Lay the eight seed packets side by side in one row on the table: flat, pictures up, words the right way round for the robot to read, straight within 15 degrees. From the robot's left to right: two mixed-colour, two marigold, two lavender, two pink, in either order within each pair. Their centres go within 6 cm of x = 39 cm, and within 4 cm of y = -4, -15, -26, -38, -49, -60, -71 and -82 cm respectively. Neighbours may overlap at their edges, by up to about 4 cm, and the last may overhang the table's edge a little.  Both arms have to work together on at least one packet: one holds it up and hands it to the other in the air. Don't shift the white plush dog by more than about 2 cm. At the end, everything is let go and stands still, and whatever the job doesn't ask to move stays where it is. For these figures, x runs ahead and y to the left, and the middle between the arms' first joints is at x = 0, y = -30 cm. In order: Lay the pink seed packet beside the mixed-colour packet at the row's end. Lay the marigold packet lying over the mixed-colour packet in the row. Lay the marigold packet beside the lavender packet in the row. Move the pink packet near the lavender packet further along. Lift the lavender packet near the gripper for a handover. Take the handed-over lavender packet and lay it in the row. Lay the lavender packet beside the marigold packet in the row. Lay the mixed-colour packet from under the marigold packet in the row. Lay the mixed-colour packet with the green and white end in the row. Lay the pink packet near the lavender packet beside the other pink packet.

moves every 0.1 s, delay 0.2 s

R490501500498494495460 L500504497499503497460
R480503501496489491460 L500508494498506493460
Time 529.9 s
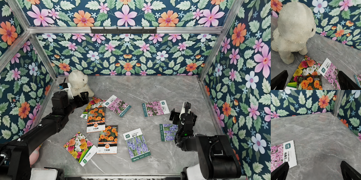C550 R568696375518536592598501480084 L421674385511542590592461507084

R473503501495484486460 L501511492497508490460
R468503501495481484461 L501510491497509488469
R467501502496480483470 L504507492497511488478
R467500503496479483489 L506507492497512487493
R466498504497479483500 L506507492496512487500
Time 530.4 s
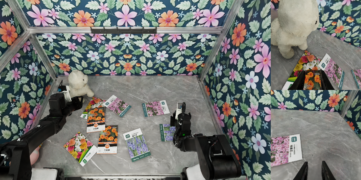C550 R559699375507540591599484500016 L419679382522545587588452503023

R466498504498478483500 L506511490495512487500
R466498504499478483500 L507512490494512488500
R466500503499478482500 L507513488493513488500
R465500503499478482500 L507514488493513488500
R465502503499478482500 L506514488492513488500
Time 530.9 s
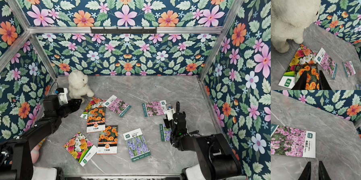C550 R547700375492543590590465526016 L419683379538546580580440497023

R466503503499478482500 L506512488492513489500
R466504502499478482500 L506511488492513490500
R465504502500477483500 L506507489493513490500
R465504501501477483500 L505504491494513491500
R465504501501476483500 L504502492495512491500
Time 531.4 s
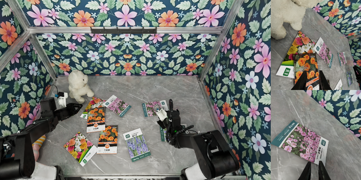C550 R535701376478548585571448548016 L419691375552550569571429497023

R465504500502476483500 L504503492494512491500
R464503501503476483500 L504504491493512491500
R464504500503476483500 L504504491493513492500
R465504500503476483500 L503504490493512492500
R465504500504475484500 L503505489492512492500
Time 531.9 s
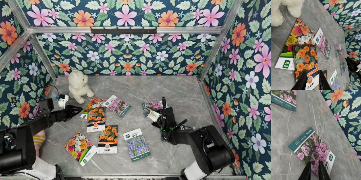C550 R523703376465551578543434562016 L419695372564551558564423498023

R465504499504475484500 L503506487491512492500
R465506498504475484500 L503506487491512492500
R465505497505475484500 L504506486490512492500
R465506497505475485500 L504506485490511492500
R465506497505474485500 L504505485490511492500
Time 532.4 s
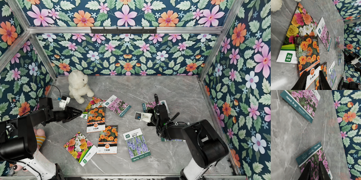C550 R512704376455554571514426566016 L419700369572554544560420500023

R465507497505474485500 L503505485489510493500
R465506496506474485500 L503505485489510493500
R465507495506474485500 L503504485489509493500
R467508494506475486500 L503504484489509493500
R471508495505477488500 L502503485489507494500
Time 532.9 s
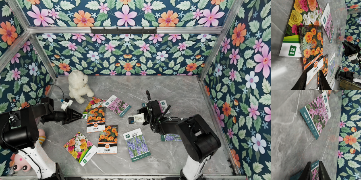C550 R499705377445558560478421557016 L419705365579555527556418504023

R476508495504480490500 L501502487490506495500
R484507494502486493500 L501499490493504496500
R485506494501488495500 L501498492494503497500
R486505494501489495500 L500498493495502498500
R485504496501489496500 L500498495495501498500
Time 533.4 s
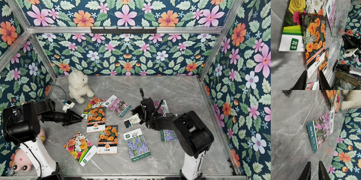C550 R493706377441561553460421546016 L419707363582555518554416506023

R485504496501489496500 L500499495495501498500
R485505495501489496500 L500499496495501498500
R485506495501490496500 L499499496495501498500
R487505494500492497500 L499498497496501498500
R491505495499494498500 L500498496496501497500
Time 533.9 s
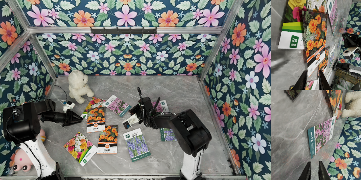C550 R489706377438562549452421539016 L419707362582555516555417507023

R493504496498496499500 L500498497496500497500
R494503496498497499500 L500498497496500497500
R495503496498497500500 L500497497497500498500
R495503496498497500500 L501497498
R495503497 L501498499
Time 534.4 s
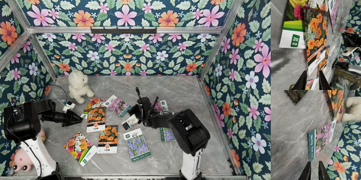C550 R488707376438562547450422537016 L419707361583555514554416509023

R496502498
R498501499
hold
hold
hold
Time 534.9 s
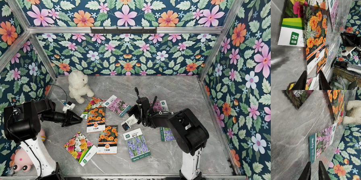C550 R487708375437563545449422537016 L419707361583554514553416510023

hold
R498509497500502500500 L503508499
R496515494500503500500 L506516498
R496517494500504500500 L507518497
R499518495500505500500 L507519496
R503516500501505500500 L506518497
R504511503502505500500 L505513498
R504510503502504500500 L506512498
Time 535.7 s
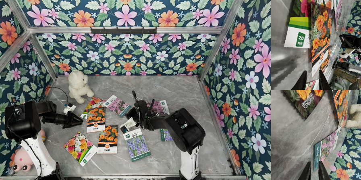C550 R484713373437564544449423538016 L419712361583555515554416510023

R504509502502504500500 L506511498
R504510501501504500500 L506512498
R504512500501503500500 L507513497
R504513500500503500500 L507512497
R504512500501503500500 L506513496
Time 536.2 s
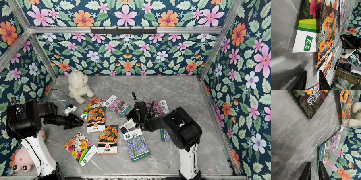C550 R484716374437563545449423538016 L419715361583554515554416510023

R504510500500503500500 L506513495
R505510498499503499500 L505513495
R506510497499503499500 L504513494
R507510496498503499500 L503513494498501503500
R507510496498503498500 L503513493498501503500
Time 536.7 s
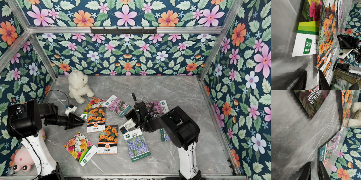C550 R483717375436561547450421536016 L420715362584551517550414509023

R507510496498503498500 L503513493498501503500
R507510496498503498500 L502513493498501504500
R506510496498502498500 L501512494498502504500
R505509496497502498500 L501512494498502505500
R505509496497501497500 L500512494498503506500
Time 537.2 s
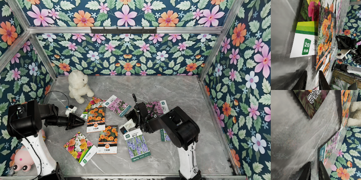C550 R483716375436560548452420536016 L421715362585549519548413509022

R505509496497501497500 L500512494498503506500
R505509496497501497500 L500512494498503506500
R504509497497501497500 L500512494498503506500
R504509497497501497500 L500512494497503506500
R504508497498501497500 L499512494497503506500
R504508497498500497500 L499512494498502506500
R504508497498500498500 L499512494498502506500
R504508497498500498500 L499511494498502506500
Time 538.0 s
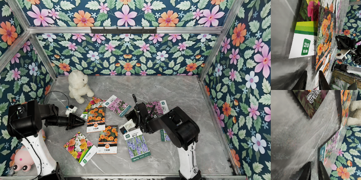C550 R484717375436560549453420536015 L421715362585548519547412510022

R504507497498500498500 L499511494497503506500
R504507497498500498500 L499511493497503506500
R504507497498500498500 L499511494498503506500
R504507497498500498500 L499511494498503506500
R503507497498500498500 L499511494498503506500
R503507497498500498500 L499511494498503506500
R503507497498500498500 L499511494498503506500
R503506497498500498500 L499511494498503506500
R503507497498500498500 L499511494498503506500
R503506497498500498500 L499511494498503506500
R503506497498500498500 L499511494498503506500
R503506497498500498500 L499511494498503506500
R499508500498500498500 L503510495498503506500
R495509503498500498500 L508507495498503506500
R495508503498500498500 L507508495498502506500
R493508505498500498500 L507508496498502506500
R493508503497500498500 L506508497498501506500
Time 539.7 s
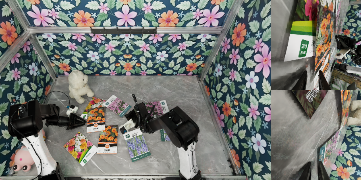C550 R483717376437560549453420536014 L424715362586548517547412509022

R491508503497500498500 L507508498498501506500
R491508502497500498500 L507508497499501506500
R491508502497499498500 L506507497498501506500
R490508501496499498500 L506508498498501507500
R491508500496499499500 L505508498498501506500
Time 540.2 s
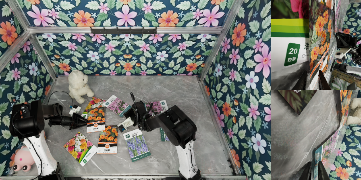C550 R481717379437560550452420536014 L427715362586548517547412509022

R493509497496499499500 L502507497498501506500
R495509495496499499500 L499507496498500506500
R496509495496499499500 L497507496498500506500
R496508495496499499500 L497507496499500506500
R496509495496499499500 L497507496499501506500
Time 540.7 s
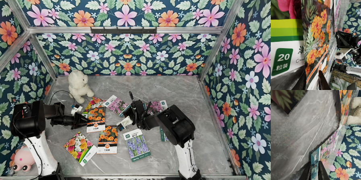C550 R480717380438560550452420536014 L429715363586548517547412510022

R496509495496499499500 L497507495499501506500
R496509495496499499500 L497507495498501506500
R496508495496499499500 L497507496499501506500
R496509495496499499500 L497508496499501506500
R496509495496499499500 L497507496499501506500
R496509495496499499500 L497507496499501506500
R496508495496499499500 L497507496499501506500
R496509495496499499500 L497507496499501506500
R496509495496499499486 L497507496499501506478
R496508495496499499486 L497508496499501506478
R494505496 L498504496499500504492
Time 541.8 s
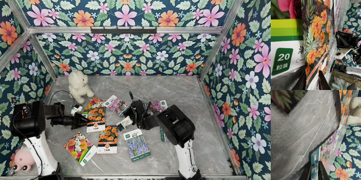C550 R480718380438561550451421537005 L429716362585550516549413509007

R495505496497499500500 L497505496498500505494
R495505496497499500500 L497505497498500505494
R495505496497499500500 L497505497498501505495
R492488499500498503497 L496489501501501505495
R490472503502498505497 L495473504503501506495
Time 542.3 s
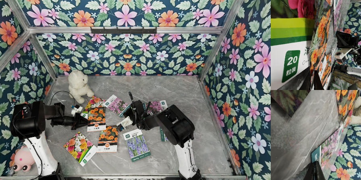C550 R480718380439561550451421537004 L429716362585549517548413509006

R487456506505498507497 L494458507505500505495
R484440509508498509497 L495447512508500503495
R484441510509498509497 L496451514508499500496
R482444512510498510497 L497460513506499498500
R479445515511498512497 L502464510505499494500
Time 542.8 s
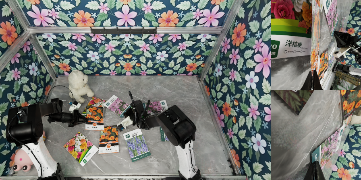C550 R481717378441565548448424540004 L427707363579559518559420506003

R479445515512498513497 L504463510506499491500
R478445515512498513497 L506460512507499490499
R479445515512498513497 L506459513508499489499
R479446516512498513497 L507458514509499488499
R480451515512498512497 L508458513509499488499
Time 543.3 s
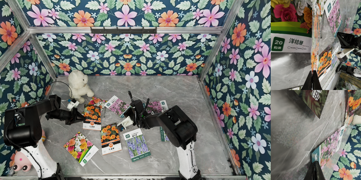C550 R481716378442566548448425541004 L425704363575564516564423507002

R485462512510498510497 L508459513509499488499
R489477508507498507497 L508461513509499488499
R494488505505498505498 L508464513508499487499
R496493504504499503498 L508466512508499487499
R498496504503500502498 L508466512508499487499
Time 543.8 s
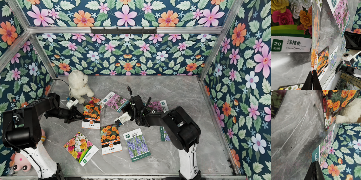C550 R477705381436556552455417533003 L425702364575564517564424506002

R500499502 L508467512508499487499
R501502501 L509468511508500487499
R501504500 L510473507506500487499
R502505500 L510480504504500488499
R502505499 L509486502503500489499
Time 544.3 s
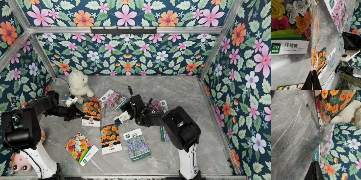C550 R476702382434553553457415530003 L425697366576562520562422502002

R502505500 L508489501502500491499
R502505500 L506492501502500493499
R502505499 L504495501501500495499
R502505499 L502497500501500497499
R502505500
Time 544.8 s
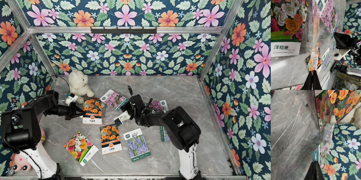C550 R476702382434553553457415530003 L427694367581555521556417501002

R502505500
R502504499 L499502500
R502504499 L499502500
R502504500 L499502500
R502504500 L499502499
R501504500 L499502499
R501504499 L499502500
R501504499 L499502500
R501503499 L499502499
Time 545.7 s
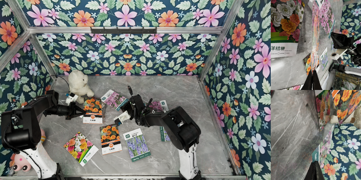C550 R476703382434553554457415531003 L427693367582554521555416500002

R501502499 L499502499
L500502499
hold
hold
hold
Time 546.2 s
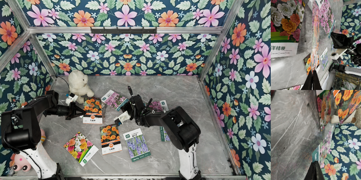C550 R476703382434553553457415531003 L427693367582554521555416500002

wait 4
R510489499500502500498
R520478497499504500498
R519476496500504501498
R527470499502506503498
R534474499503508504498
